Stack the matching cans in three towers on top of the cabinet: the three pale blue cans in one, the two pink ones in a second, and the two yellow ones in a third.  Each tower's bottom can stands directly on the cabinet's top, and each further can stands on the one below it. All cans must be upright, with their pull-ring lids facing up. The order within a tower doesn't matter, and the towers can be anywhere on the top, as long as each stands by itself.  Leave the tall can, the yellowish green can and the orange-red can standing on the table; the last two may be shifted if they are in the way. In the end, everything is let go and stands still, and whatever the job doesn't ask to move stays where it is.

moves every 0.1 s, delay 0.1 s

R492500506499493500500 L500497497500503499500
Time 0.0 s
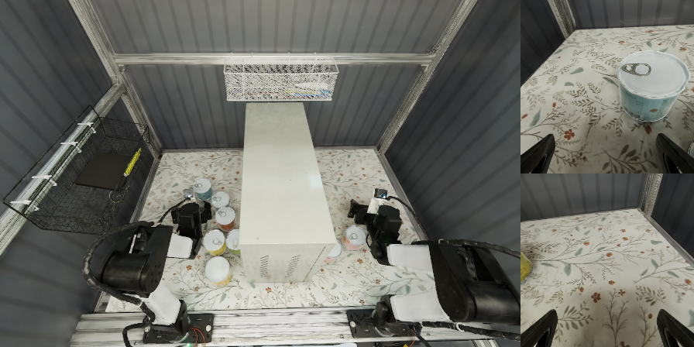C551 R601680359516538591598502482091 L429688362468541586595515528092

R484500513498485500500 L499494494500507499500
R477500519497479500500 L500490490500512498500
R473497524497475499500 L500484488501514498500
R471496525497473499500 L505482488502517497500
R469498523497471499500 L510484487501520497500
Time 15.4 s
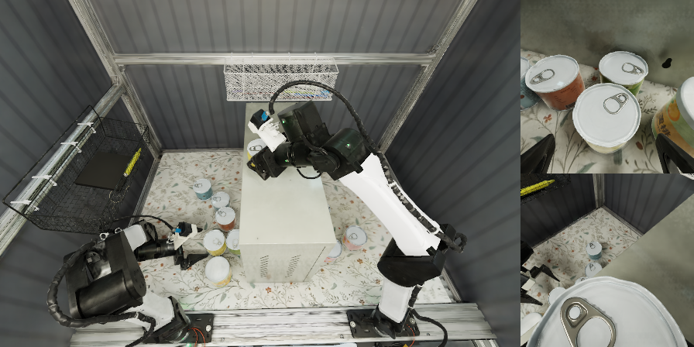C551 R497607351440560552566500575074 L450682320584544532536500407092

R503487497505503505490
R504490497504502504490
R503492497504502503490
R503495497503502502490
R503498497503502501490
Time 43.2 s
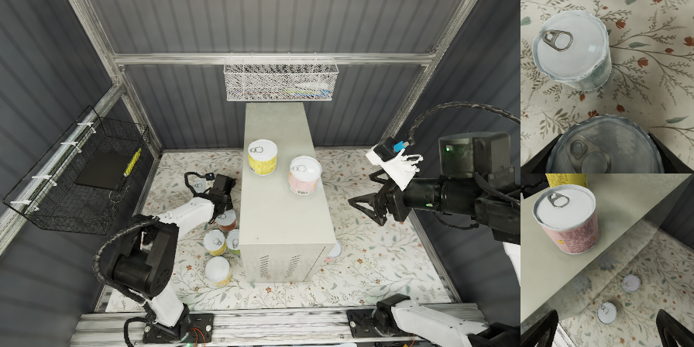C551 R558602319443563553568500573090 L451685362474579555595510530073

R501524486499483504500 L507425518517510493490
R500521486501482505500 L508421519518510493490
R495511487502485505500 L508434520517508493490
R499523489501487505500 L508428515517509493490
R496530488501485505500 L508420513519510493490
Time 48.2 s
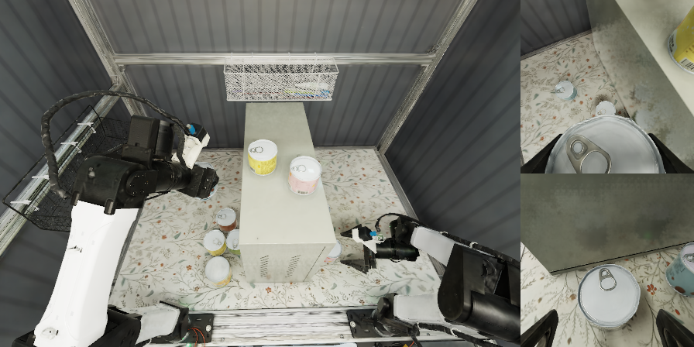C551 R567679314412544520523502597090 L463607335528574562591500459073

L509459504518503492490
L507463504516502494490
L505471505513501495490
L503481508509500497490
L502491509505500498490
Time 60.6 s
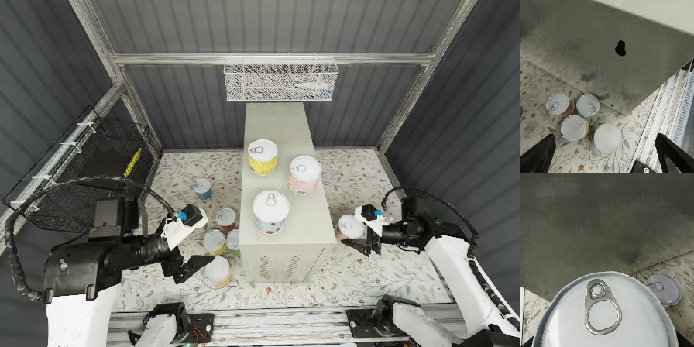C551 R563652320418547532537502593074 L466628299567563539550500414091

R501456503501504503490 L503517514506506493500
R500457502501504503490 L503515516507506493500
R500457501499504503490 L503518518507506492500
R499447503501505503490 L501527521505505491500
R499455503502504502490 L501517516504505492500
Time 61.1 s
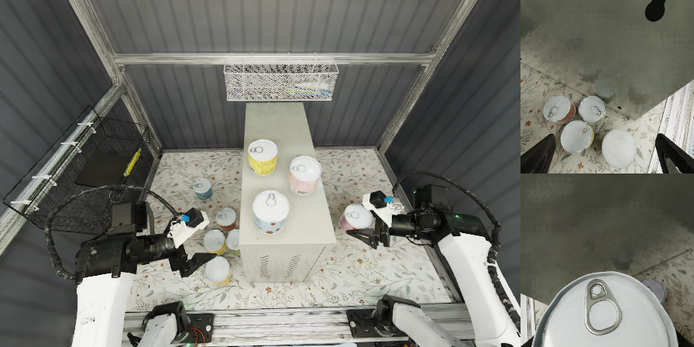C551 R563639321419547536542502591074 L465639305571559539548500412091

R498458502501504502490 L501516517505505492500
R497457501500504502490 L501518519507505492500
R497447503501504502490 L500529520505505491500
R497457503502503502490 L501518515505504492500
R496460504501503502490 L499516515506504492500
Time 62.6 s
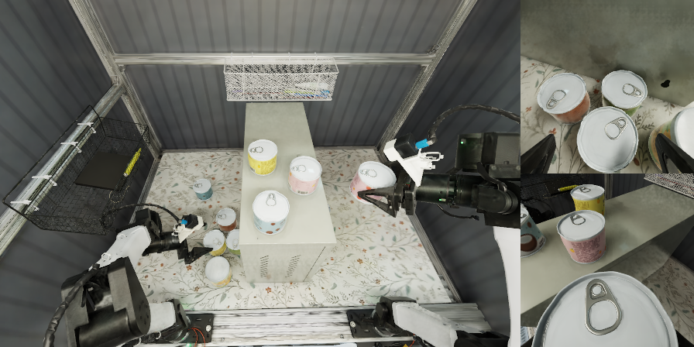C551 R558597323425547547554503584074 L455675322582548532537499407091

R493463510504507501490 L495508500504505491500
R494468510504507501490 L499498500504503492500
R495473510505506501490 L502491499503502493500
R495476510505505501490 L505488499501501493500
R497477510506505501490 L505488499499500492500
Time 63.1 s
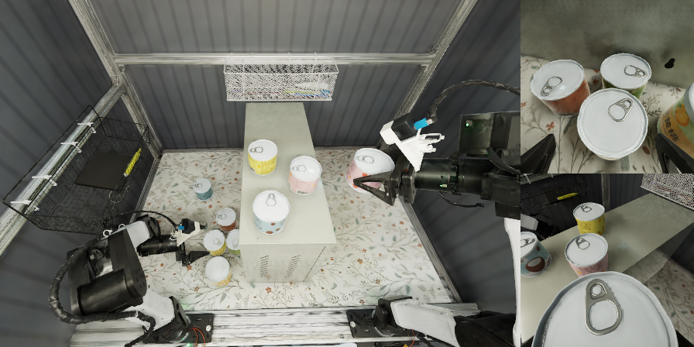C551 R553589324427548549558505582074 L452682322584545530532503405091

R497476509507504501490 L505489499498499492500
R497476509508504501490 L505489499497499492500
R496476509508503502490 L504490498497499493500
R496476509508503502490 L503493498497499494500
R497478509508503502490 L503496498497499496500
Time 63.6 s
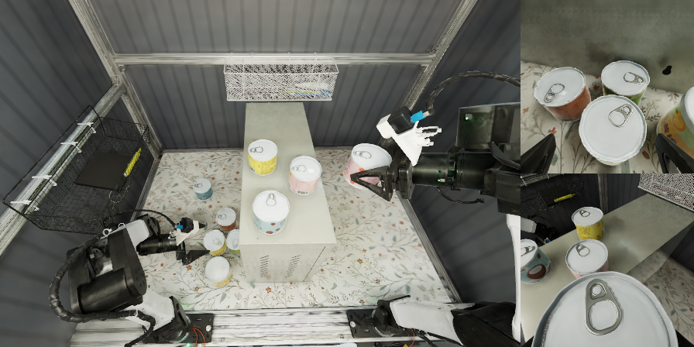C551 R551586324429549550560506580074 L453679322586541530531502405091

R499479508508503502490 L501499499
R500481508509502502490
R500481508509502502490
R500481508510501502490
R500481508510501502490
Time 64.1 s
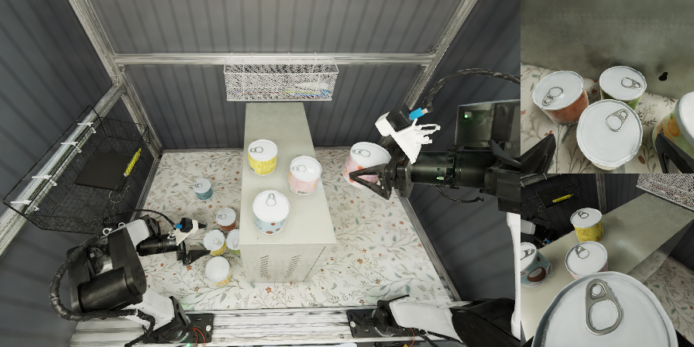C551 R551585325430550551561506579074 L453678322587539529532500405091

R499481507509501502490
R499483507509500502490
R499488506506500501490
R499494505504500500490
R500497503
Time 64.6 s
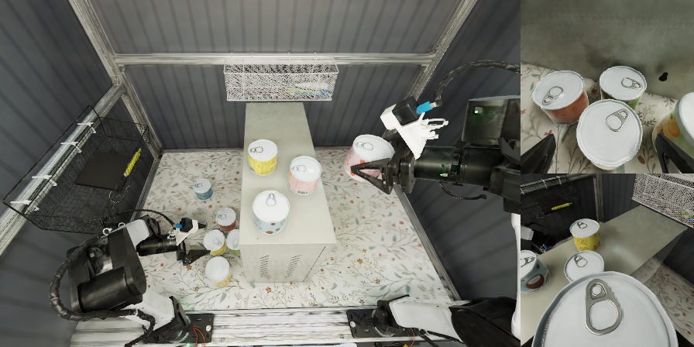C551 R551581326429545555562502579074 L453678322587539529532499405091

hold
hold
hold
hold
R488497503500502500490
R476494506499503500490
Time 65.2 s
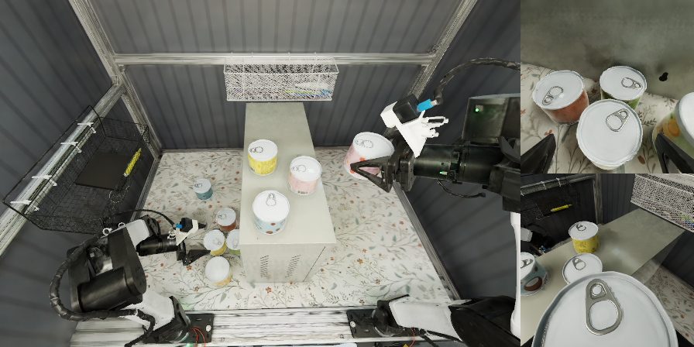C551 R550581327430545555562500579074 L453678322587539530532499405091

R465491511499506500490
R465490518499510500490
R472492520498512500490
R474495521499514500490
R474498520499515500490
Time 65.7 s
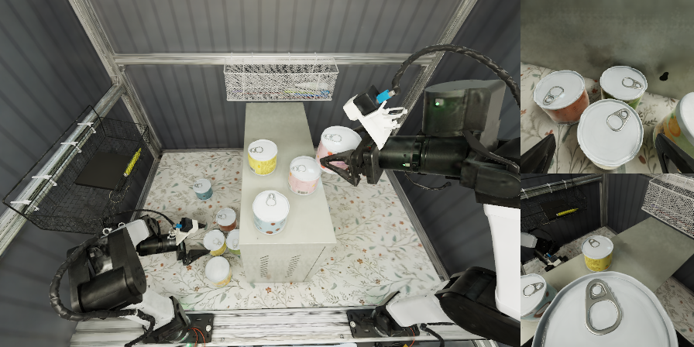C551 R533577330430545556562499578074 L453679322587539530532500405091

R483501514499512500490
R488506514499512501490
R492511514500511502490
R495508511501509502490
R498505505502506503490
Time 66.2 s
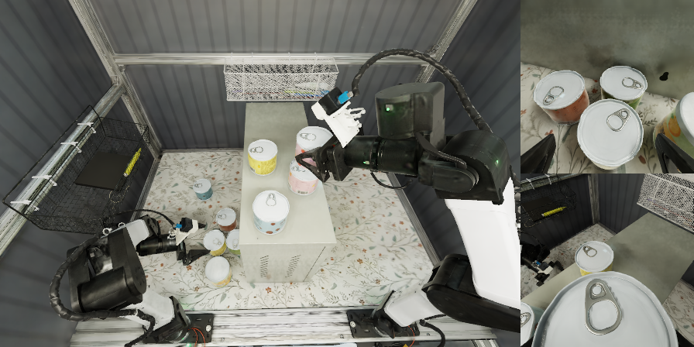C551 R524583333437551559568499574074 L453679322587539530532500405091

R503498503505505505490
R505499500505504505490
R505495499505504505490
R503492499505503506490
R503494500504503505490
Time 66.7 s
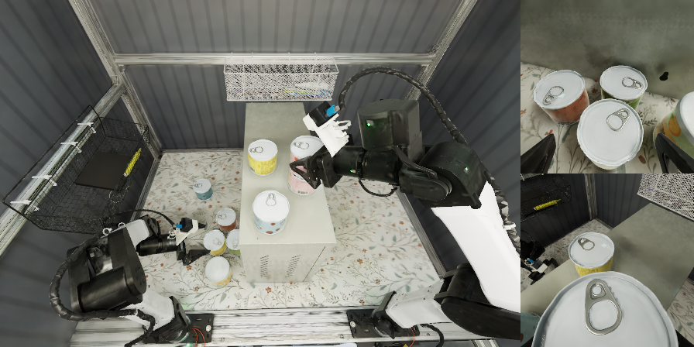C551 R523589334438550561570499572074 L453679322587539530532500405091

R504498500503503504490
R505500499503503503490
R505502499502503503490
R505504498501502502490
R505504499
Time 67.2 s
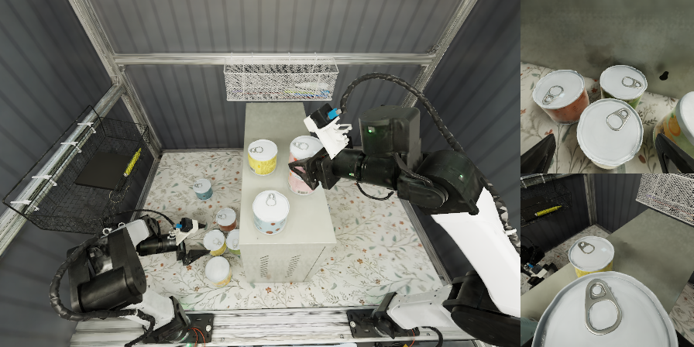C551 R523589334437546562570499571074 L453679322587540529532500405091

R505504499
R505504499
R505504499
R506504499
R506504498
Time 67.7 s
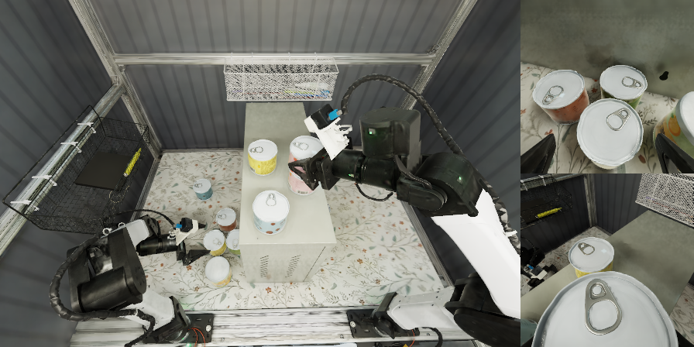C551 R523589335437545563570499571074 L453679322587540529532500405091

R505504498
R505504499
R504503499
R503503499
R503503499
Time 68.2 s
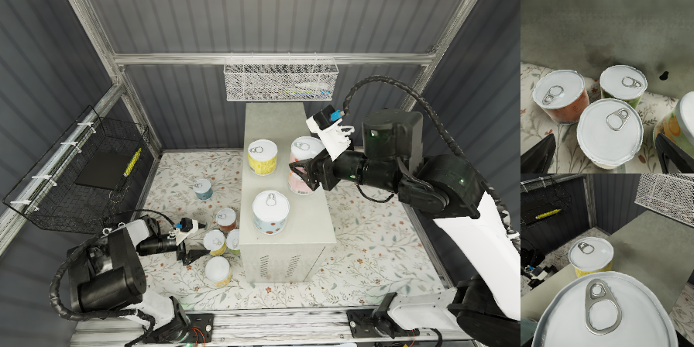C551 R523589334437545563571500571074 L453679322587540529532500405091

R503503499
R502503499
R501503499
R501503500
R500503500
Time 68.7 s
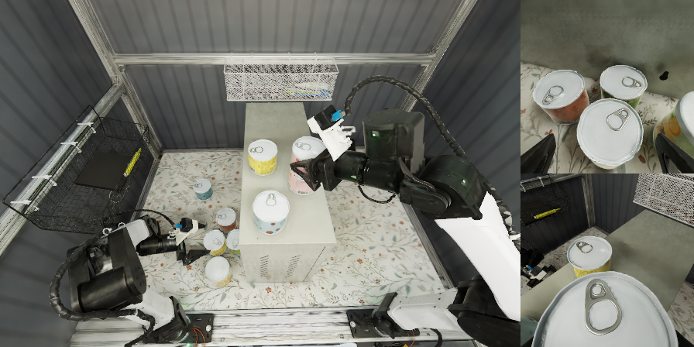C551 R524589334437545564571500570074 L453679322587540529532500405091

R500503500
R500503499
R500503500
R500503500
R500503500
R500503499
R499503499
R499503499499500499518
R500503500499500499518
R500503500499500499516
R498498501
R498496502
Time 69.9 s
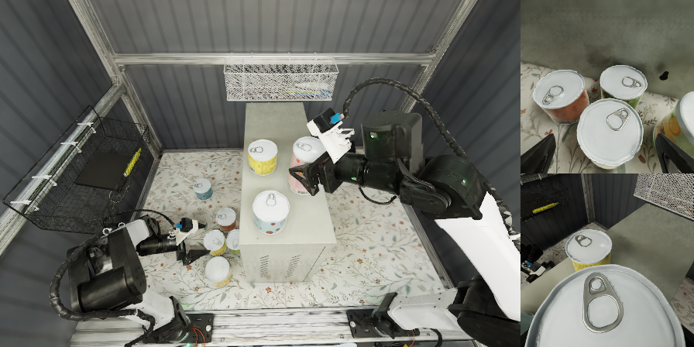C551 R524591333439548563571500570090 L453679322587540529532500405091

R497495502
R505494495 L496512500502499503500
R512492488 L492525500504498505500
R523492479 L494531500504499504500
R532493471 L497532499503499502500
R526497477 L499521501504500502500
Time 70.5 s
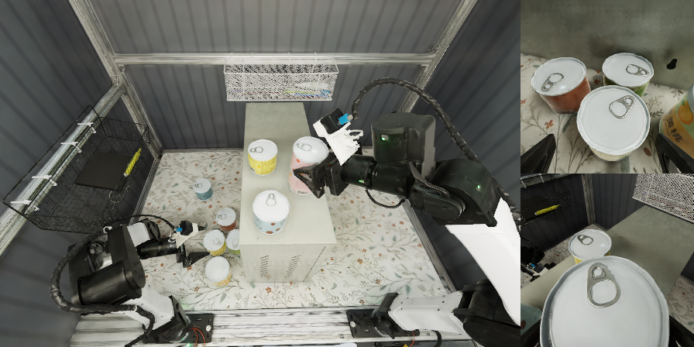C551 R528589330438546564571500570090 L451685322586541532534501406091

R527502481500501500500 L503513503504501501500
R524509485 L507508505504501500500
R520513488497499498500 L509507503
R511507491498498499500 L511506502
R502505494498497499500 L512504503
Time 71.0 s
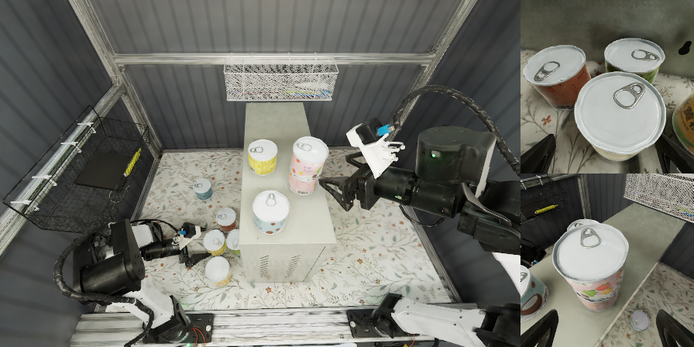C551 R540587323439543566574500568090 L452690323585542533534505406091

R497507497498497498500 L513503504501501497500
R497508499498498498500 L514502505501501497500
R497506499498498499500 L513501506502500497500
R497506500 L513501506502500497500
R497506500 L513499506502500497500
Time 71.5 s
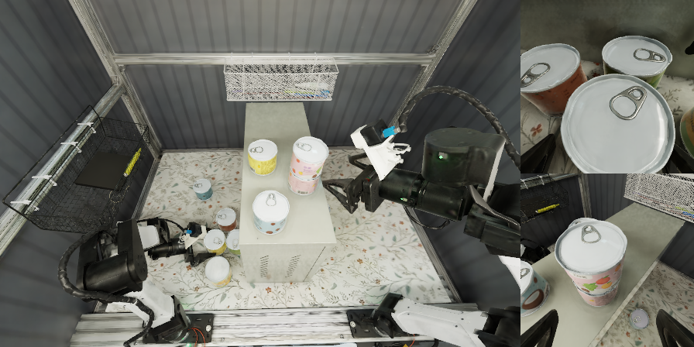C551 R540588322438544565573500569090 L456693325585543531533504406091

R498505500 L512497506503500497500
R499503500 L509496505503500497500
L509496504502499497500
L511495503501500496500
L511495501502500497500
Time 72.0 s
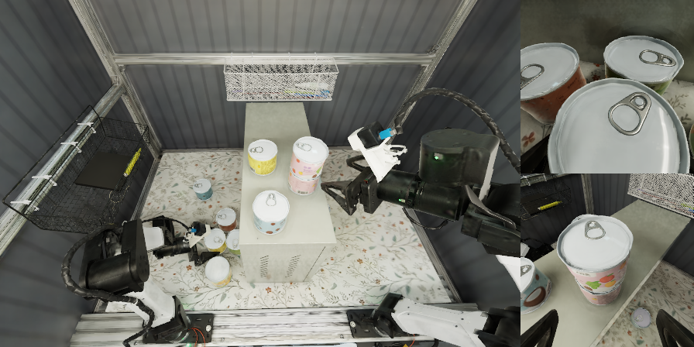C551 R539589322438545564572500570090 L459694326585543531533502406091

L508494499501500496500
L507493496500500496500
L506492497500501496500
L505492497501501497500
L505492498502501497500
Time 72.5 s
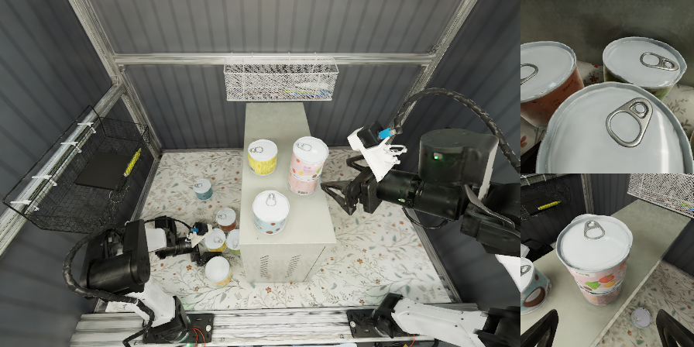C551 R539589322438545564572500570090 L460694326585543530534499406091

L505492499502501497500
L505492499503501497500
L505492499503501497500
L505493499503501497500
L504495499502501498500
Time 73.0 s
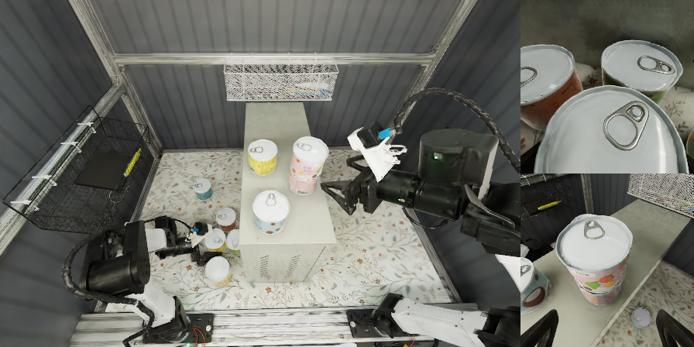C551 R539589322438545564572500570090 L460693325586542530534499406091

L502498499
hold
hold
hold
hold
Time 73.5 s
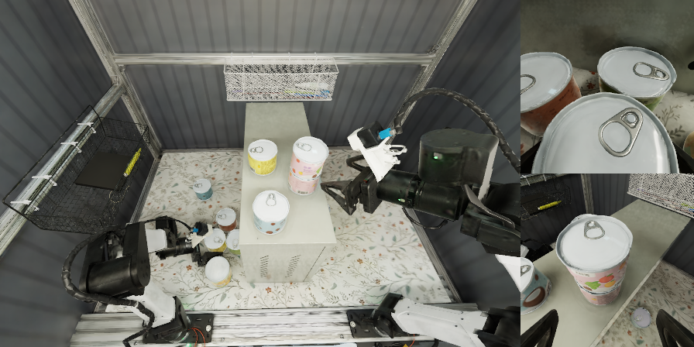C551 R539589322438545564572500570090 L461692325587540530533500406091

L499500500500500500460
L500500500500500500460
L500500501500500500460
L500500501500500500460
L499500501500500500460
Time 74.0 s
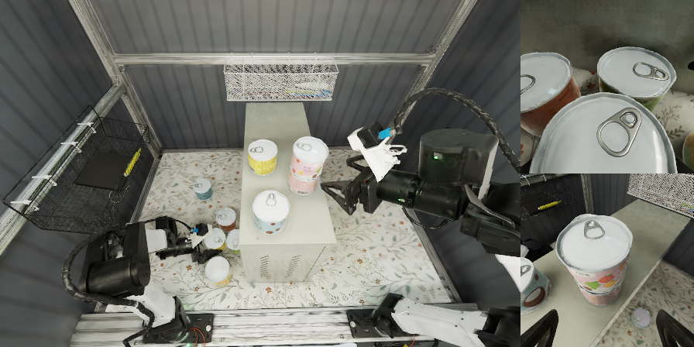C551 R539589322438545564572500570090 L461692325587540530533500406074

R513505497 L498495501
R527510494500502500500 L496491501500499500490
R526510491 L497490501
R525512489502499501500 L496487503501498501490
R524518493502498502500 L494485505
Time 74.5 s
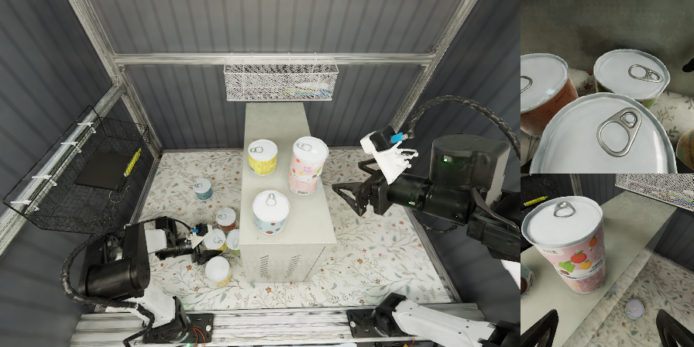C551 R548592321442546567575500566090 L462691324587540530533499406074

R527527499501499501500 L493484505
R521527503503498502500 L493483505499498501490
R514525505505497503500 L494482504500498501490
R511526507506496503500 L494481504500497502490
R503512505506495502500 L495486503
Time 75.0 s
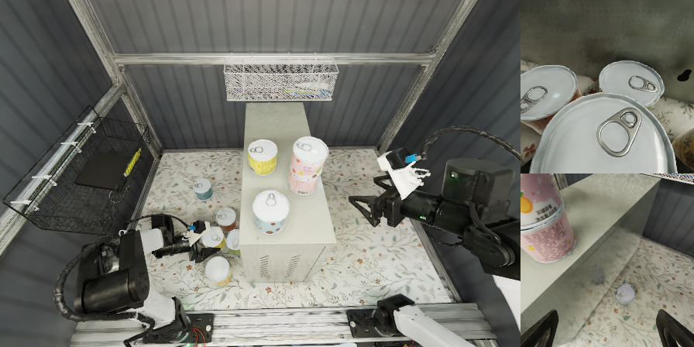C551 R561607323447549569581503559090 L460686324586540531534499406074

R500512507507496502500 L494484504499497501490
R499517509508497502500 L494480505499496501490
R503530512506499502500 L493475506499496501490
R503518510506500501500 L494479506500497502490
R500515512507500501500 L495473506499495501490
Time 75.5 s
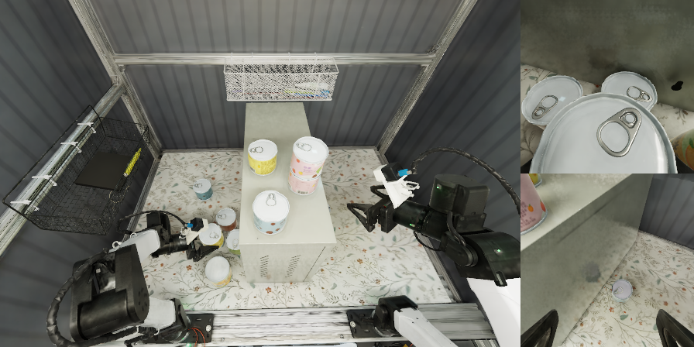C551 R565620326448549570582504557090 L460680324585540534537501407074

R499517513508500502500 L496467505497494501490
R500529514506502501500 L497457506498493502490
R500519512506502501500 L497465508499494501490
R500515514507503501500 L499466507498494501490
R501516516508504502500 L501465507496493500490
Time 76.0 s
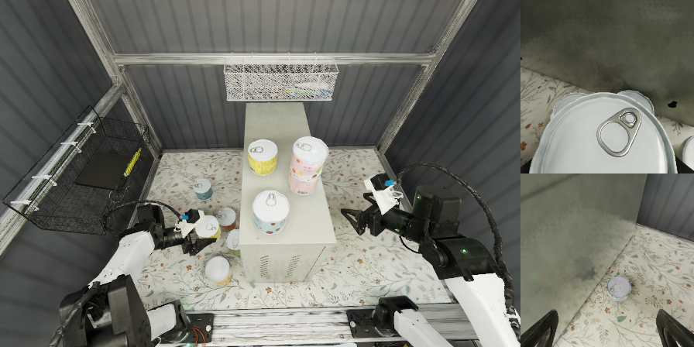C551 R566633330450548572583503556090 L459668326582541539542502409074

R501527516506505502500 L502455509497493501490
R500520513505504501500 L501459509500494501490
R499517514506504501500 L501459510499494501490
R498517517508505501500 L502461510498493500490
R498528518506505501500 L504453512499493501490
